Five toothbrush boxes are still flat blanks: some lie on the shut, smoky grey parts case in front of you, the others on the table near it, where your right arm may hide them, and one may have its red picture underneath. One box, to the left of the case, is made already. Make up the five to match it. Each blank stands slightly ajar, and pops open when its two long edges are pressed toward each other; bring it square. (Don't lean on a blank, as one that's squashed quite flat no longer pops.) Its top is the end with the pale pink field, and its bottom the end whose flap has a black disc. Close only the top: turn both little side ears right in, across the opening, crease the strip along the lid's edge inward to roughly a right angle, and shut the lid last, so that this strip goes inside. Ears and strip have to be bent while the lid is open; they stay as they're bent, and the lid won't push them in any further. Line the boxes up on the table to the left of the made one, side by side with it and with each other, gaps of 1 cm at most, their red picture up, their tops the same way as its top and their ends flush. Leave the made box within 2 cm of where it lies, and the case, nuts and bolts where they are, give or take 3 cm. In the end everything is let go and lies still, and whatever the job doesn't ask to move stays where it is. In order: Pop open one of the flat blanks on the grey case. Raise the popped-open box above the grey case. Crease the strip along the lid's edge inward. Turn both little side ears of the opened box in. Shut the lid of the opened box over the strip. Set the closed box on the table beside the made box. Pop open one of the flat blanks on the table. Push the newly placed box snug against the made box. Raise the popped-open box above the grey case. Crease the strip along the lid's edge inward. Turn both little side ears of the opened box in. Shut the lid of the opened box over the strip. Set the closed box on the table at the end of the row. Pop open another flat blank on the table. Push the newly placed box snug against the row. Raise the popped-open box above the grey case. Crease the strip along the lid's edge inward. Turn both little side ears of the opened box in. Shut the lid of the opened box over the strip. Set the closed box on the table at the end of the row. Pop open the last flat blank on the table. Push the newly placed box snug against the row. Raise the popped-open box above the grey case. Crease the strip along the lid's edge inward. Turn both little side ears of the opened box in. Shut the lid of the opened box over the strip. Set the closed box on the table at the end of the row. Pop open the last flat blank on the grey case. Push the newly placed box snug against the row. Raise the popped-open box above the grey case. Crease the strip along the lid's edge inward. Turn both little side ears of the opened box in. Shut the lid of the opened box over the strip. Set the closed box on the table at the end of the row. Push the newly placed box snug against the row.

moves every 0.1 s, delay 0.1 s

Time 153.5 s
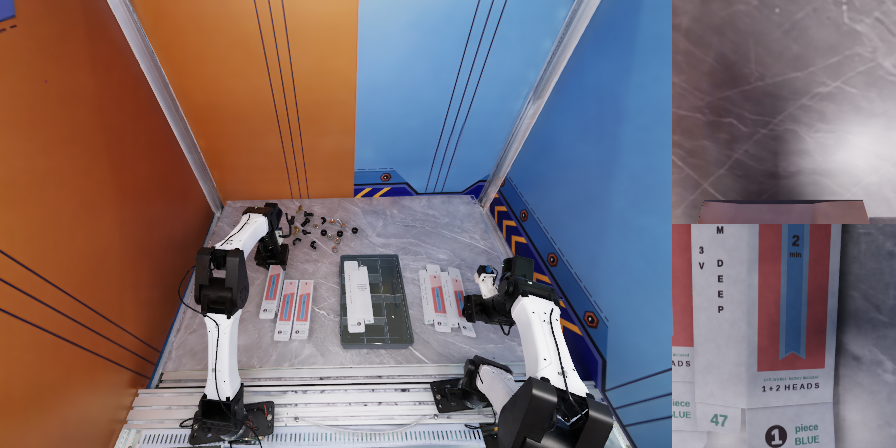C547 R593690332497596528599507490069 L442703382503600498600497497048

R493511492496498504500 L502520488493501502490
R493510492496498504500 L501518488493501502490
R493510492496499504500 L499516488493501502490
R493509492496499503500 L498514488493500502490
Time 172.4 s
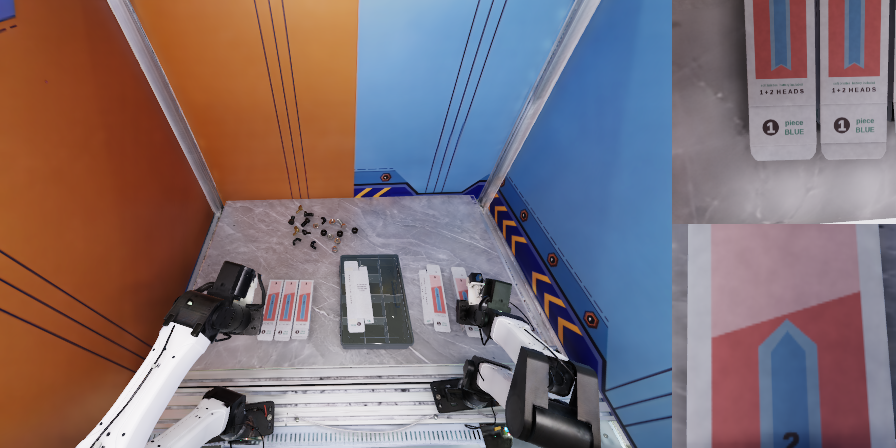C547 R596711346508584554599500486050 L440672322503594534600499494023

R499499501
R499499501
R499499501
hold
R499499501
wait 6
R500499498500500500506
R500499495501500500506
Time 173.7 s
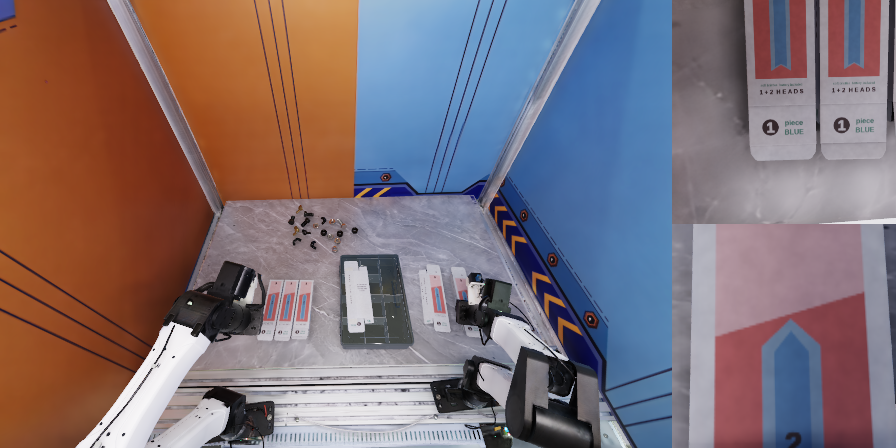C547 R596711346507584555599501487051 L440672322503594534600499494023

R499499492
R500500492
R500501495
R500502497
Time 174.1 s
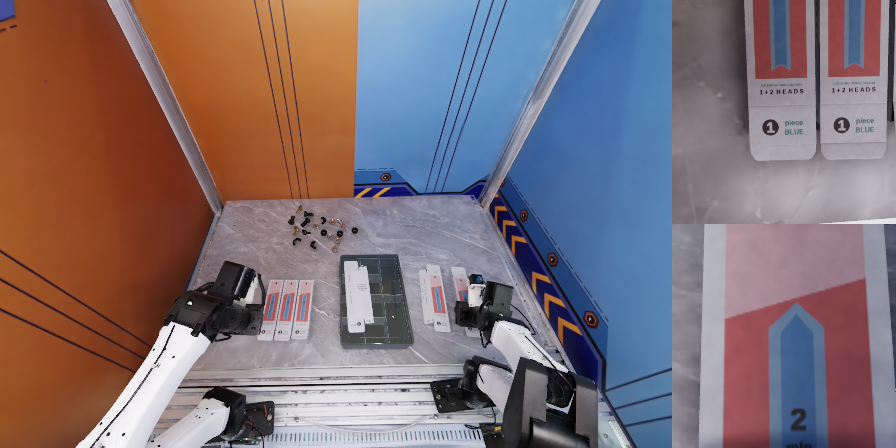C547 R595710345507582556599501487055 L440672322503594534600499494023

R500502497
R501502497
R501502497
R501501498
hold
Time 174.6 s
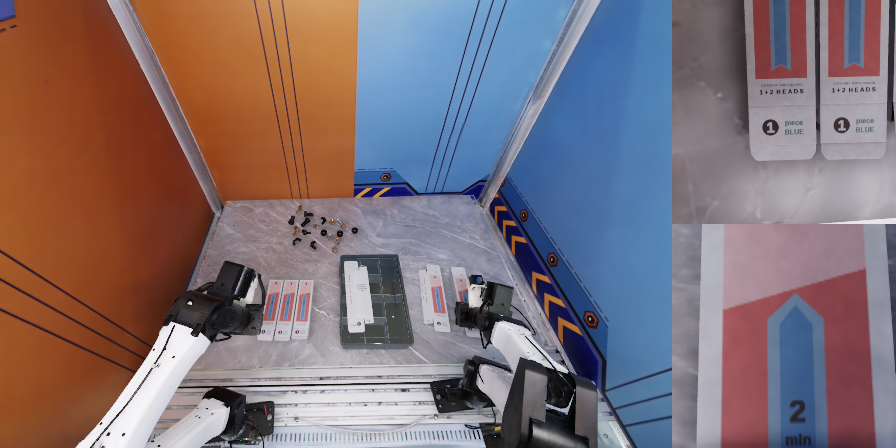C547 R595711344507583556599501487055 L440672322503594534600499494023

hold
hold
hold
hold
R501499500500501500480 L502496499501501499500
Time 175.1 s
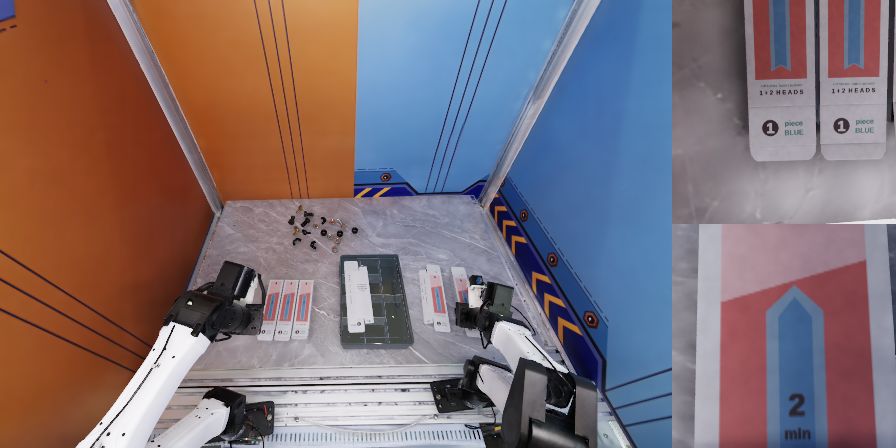C547 R595711344506583555599501487055 L440672322503594534600499494023

R500499500500501500480 L505492499502503497500
R500499501500500500488 L509486500504505495500
R500499501500500500488 L513480500506506493500
R500490501500500500488 L515475500508507491500
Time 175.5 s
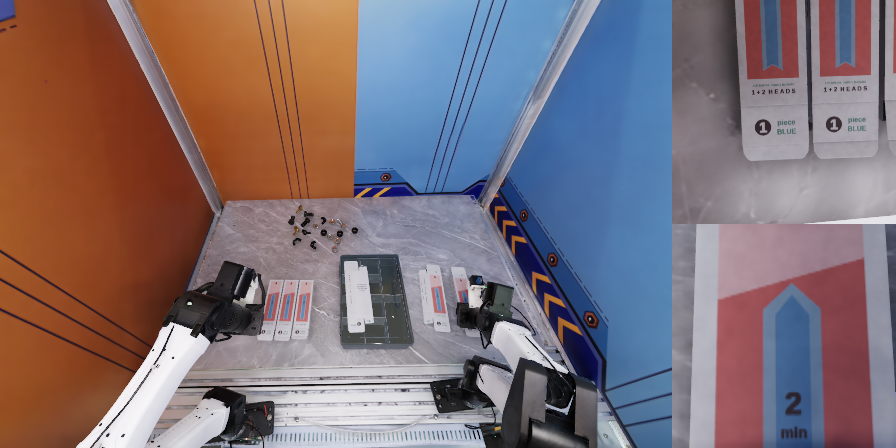C547 R595711344506583555599501487048 L441671322506594535600496492023

R500480501501499499490 L516473500508508491500
R501466501502498499490 L517474499507509491500
R501455503503497499490 L517475500507509492500
R500465502501497499490 L513481499505507494500
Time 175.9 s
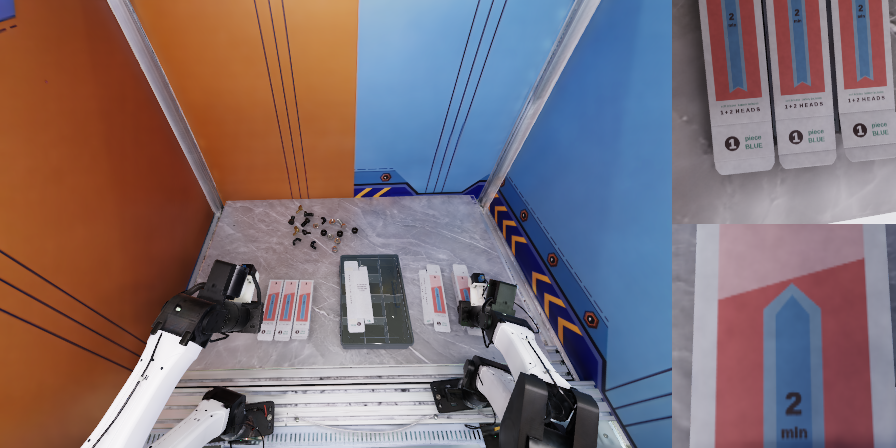C547 R596705344507582557599500487048 L445665323515590541599489487023

R496467499500495500490 L513481498506507493500
R493468496499494500490 L514478498506508493500
R494471498500495500490 L513480499506507494500
R490465502504492499490 L514478499506507494500
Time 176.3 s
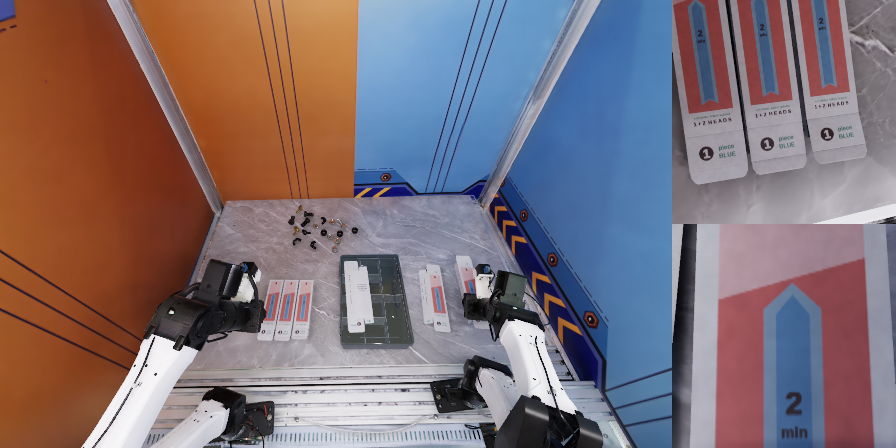C547 R596694345507581558599499490048 L447661323522588543597484482023

R484465502505489498490 L514479499506507493500
R485470502505489498490 L512480499506507494500
R478468505509485497490 L514478499507508493500
R472470505511482496490 L516475499508509492500
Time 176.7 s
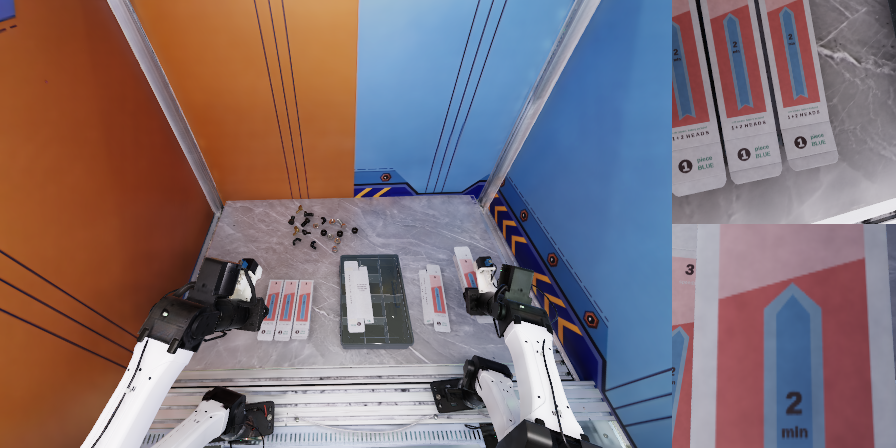C547 R593685345505578562600496497048 L450658323528585544596480478023

R465470506513479495490 L518472500509509491500
R464469508515478494490 L519470500510510490500
R465470510516478493490 L519470500510510490500
R466471511516478493490 L519470500510510490500
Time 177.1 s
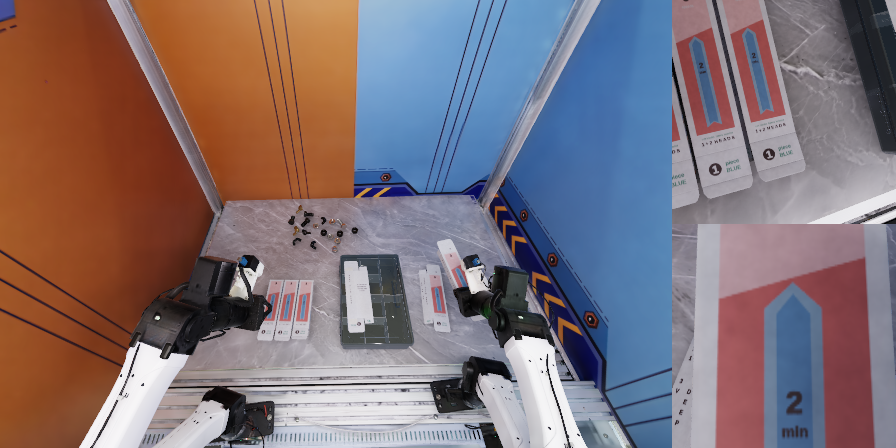C547 R583678346495570571598490517048 L453653323537581546592474472023

R466470512518478493490 L520469500510510490500
R466469513519479493490 L520469500511510490500
R466469513519478493490 L520468500511510490500
R466470513519479493490 L520468500511510490500
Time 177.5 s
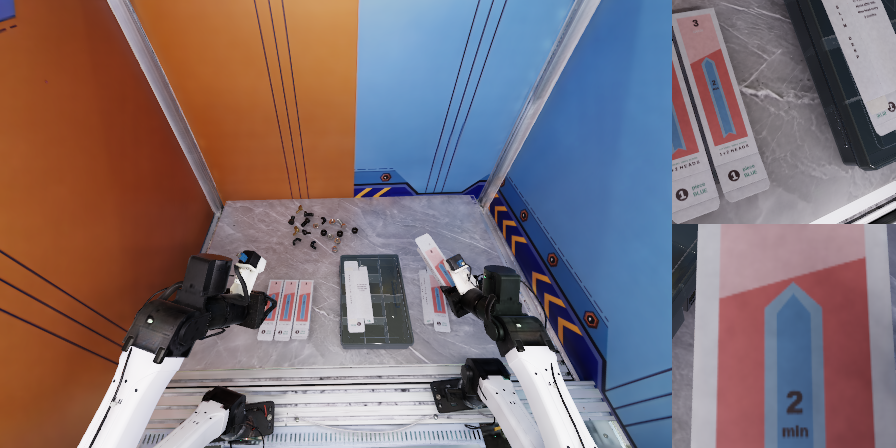C547 R572672347482562577590480538048 L457647323546575548588469465023

R466471512519479493490 L520467500511510489500
R464470512520478494490 L520467499511511489500
R464470512520478494490 L520467498511511489500
R464470511520478494490 L520465498512511490500
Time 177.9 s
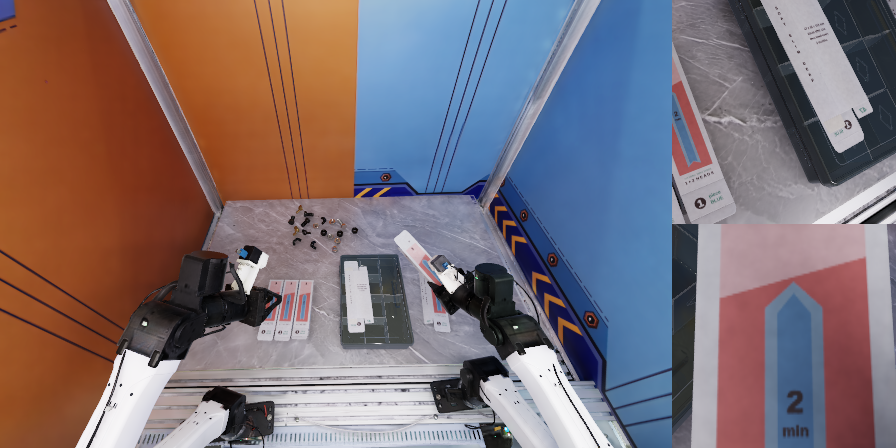C547 R562666350468552579579467553048 L462642323555568549583463458023

R462471511520478494490 L520465498512510490500
R462469510520477494490 L520465498512510489500
R461468510521477495490 L520465498512510489500
R461465509521477495490 L520465498511510489500
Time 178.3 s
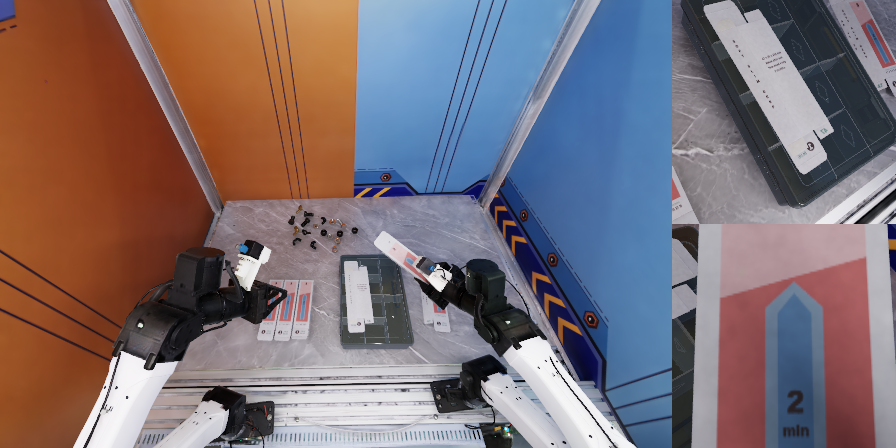C547 R552662352455545577563455563048 L466636324563560549577460450023

R459461508522476496490 L520463497511510489500
R459457508523476496490 L520463497511510488500
R459454508524476496490 L521464497511510488500
R459455507524475497490 L521466498511510488500
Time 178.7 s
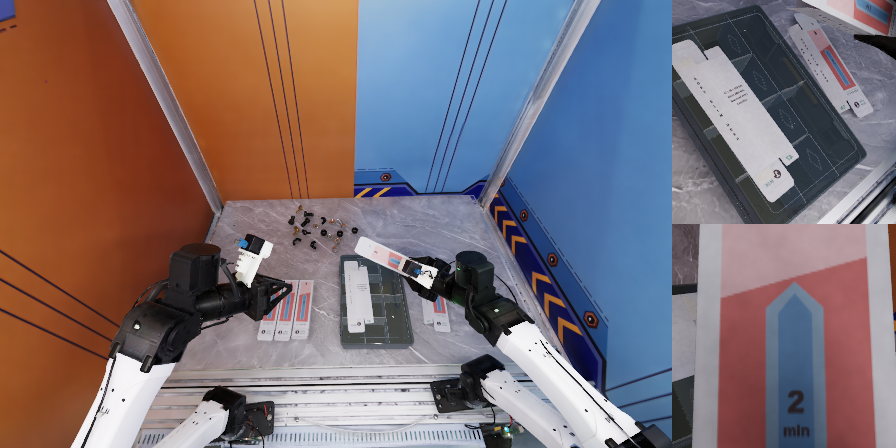C547 R541658354441540570544443569048 L470630324571551549570458442023

R459456506524475497490 L525468500510510489500
R461459504522476497490 L527470502510509489500
R470463501519481499490 L522475501508507491500
R474465501518483499490 L519481504507505493500
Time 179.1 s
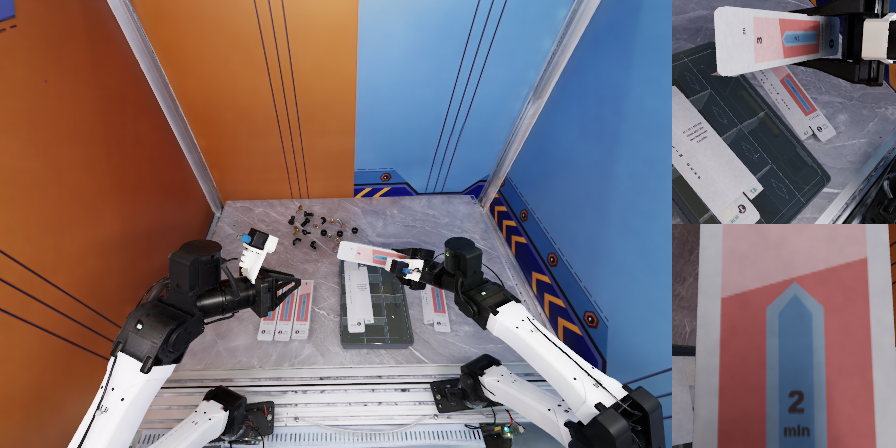C547 R530651357429535561525431568048 L476623324579541546561457434023

R476470500516485500490 L517487505506503495500
R476472501514486499490 L517490504505503496500
R478475500513487500490 L514493505504502496500
R484477500511490501490 L510494506503501497500
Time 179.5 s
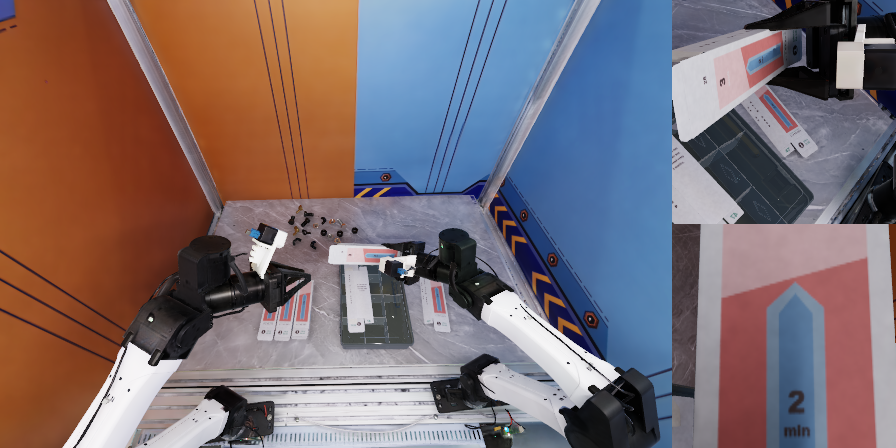C547 R524647357422531554514424564048 L481622325582538544557456431023

R486479500510491501490 L508494504503501497500
R486479500509492501490 L509494503504501498500
R485478500509492501490 L509496503503501498500
R485479500509492501490 L510497504503501498500
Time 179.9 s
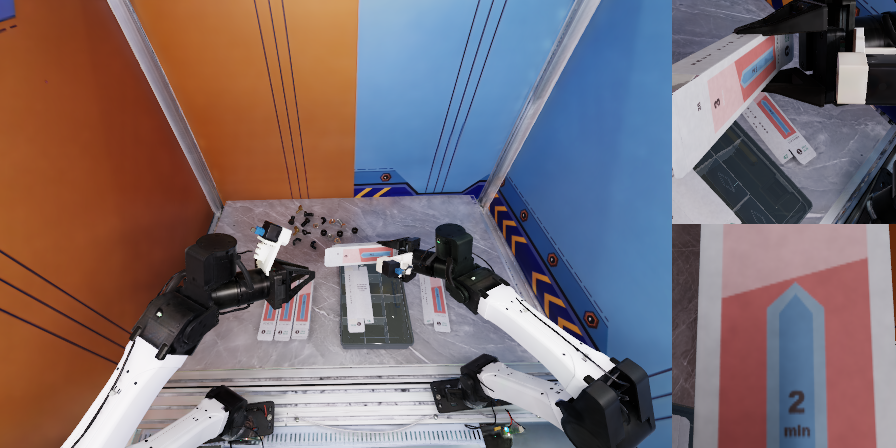C547 R522645358419530551508421560048 L483622326582537544557456431023

R486480500508492501490 L509497505503500498500
R489483500507494502490 L508496503503500498500
R491484500506495502490 L505495502503500498500
R493485499505496502490 L504494501503500498500
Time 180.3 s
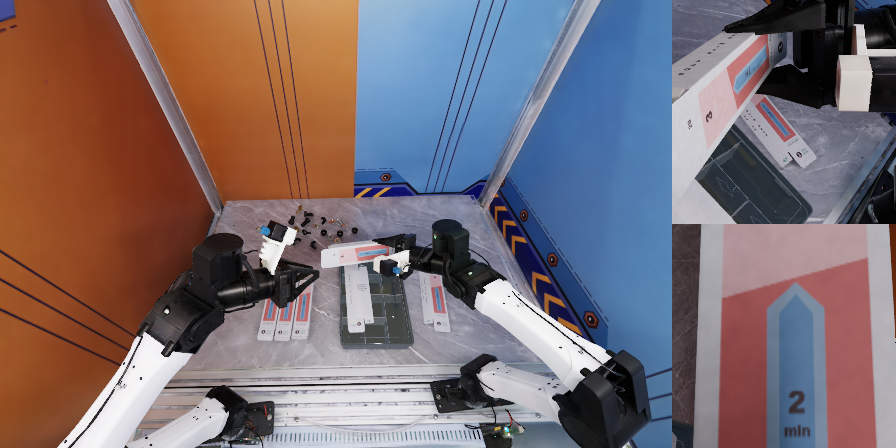C547 R519644358417529548505419558048 L485623327582537544557456431023

R494486499505497502490 L503495501
R494486500504497503490 L503495500
R494486500504497503490 L503496500
R495488500503498502490 L503496499
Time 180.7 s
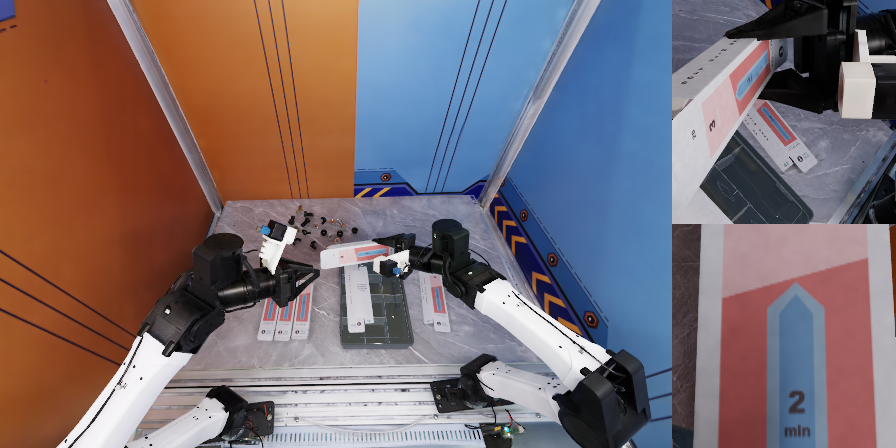C547 R519643358416528547504418557048 L485622328582536545557456430023

R497491500503499502490 L502497499
R498496500 L501497499
L500498499
hold
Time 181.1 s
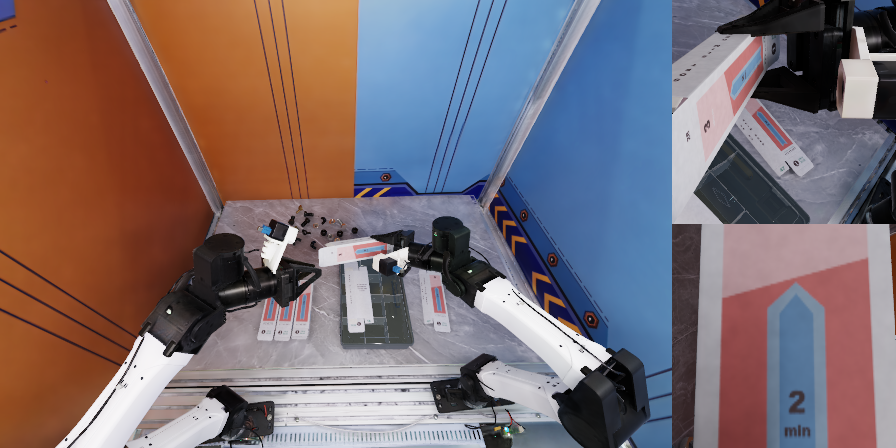C547 R518640358415525547505416554048 L486622328583534544556456429023

R501502500
R501503500
R501503500
R501503500
R501503500
R501503500
R501503500
R500503500
R500503500
R500503500
R501503500
R500503500
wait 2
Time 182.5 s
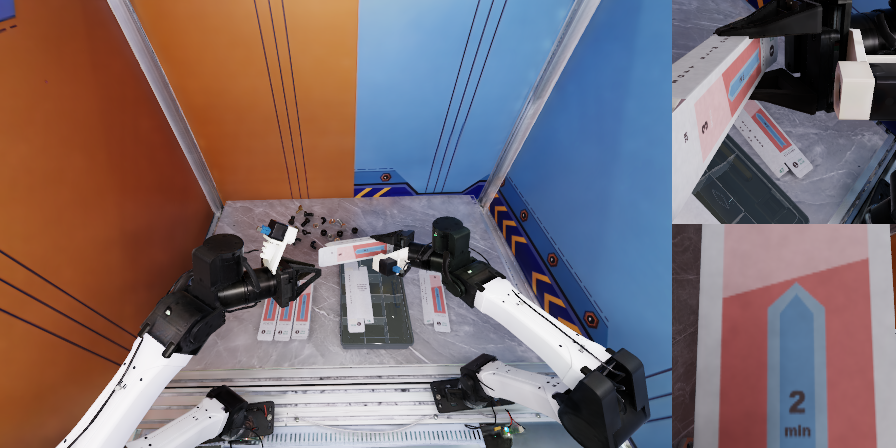C547 R518640358415525547505416554048 L486621328583534544556456429023

hold
hold
L494506510500503498525
L489512519501505495525
L485516527502508493515
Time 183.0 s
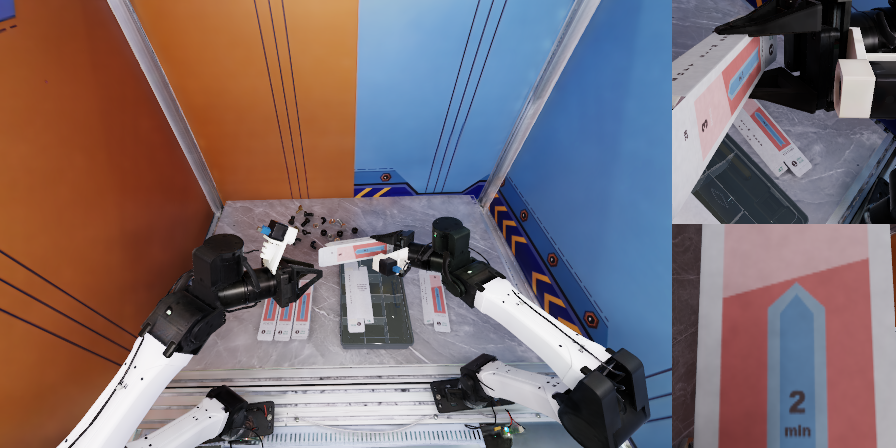C547 R518640358415525547505416554048 L485623329583534544556455430039

L489514526503512492500
L497504515505513493500
L502500511507513493500
L505498509507512493500
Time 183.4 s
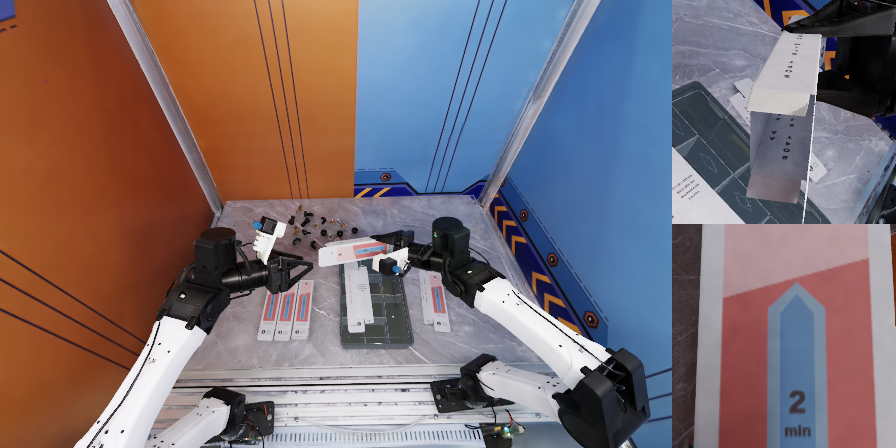C547 R517640358415525547505416554048 L480630338586530541551450430047

L503499510506509494500
L507499508504507496500
L511497503504505497500
L512495501504504498500
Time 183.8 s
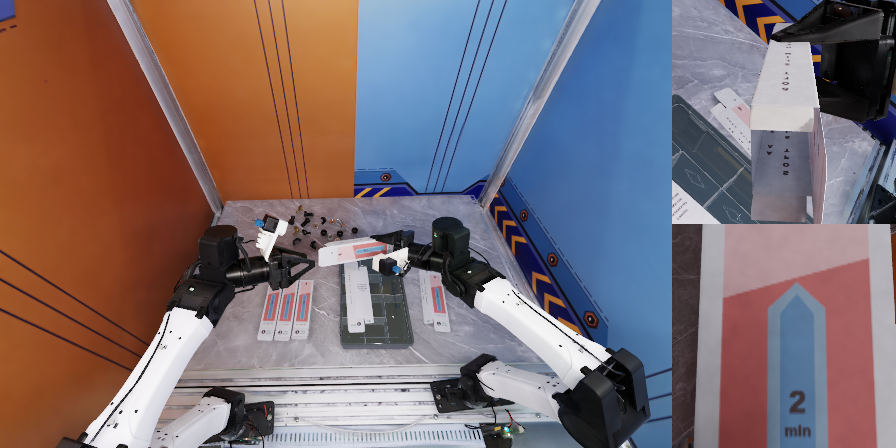C547 R518640358415525547505416554048 L481631341590525536544450425047

L510497501503503498500
L508499503
L507501505
L509501505
